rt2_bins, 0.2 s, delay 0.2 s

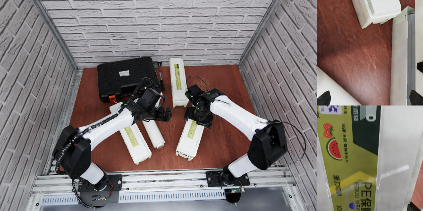R 256 -169 111, 6 -1 -100, -40 -91 -1, 88. L 292 7 139, 33 -49 -81, -33 -86 39, 97. Camera -98 44 878, 51 -3 -86, -4 -100 1

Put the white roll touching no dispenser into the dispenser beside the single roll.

0 128 127 124 128 128 128 132 128 128 128 128 128 128 1
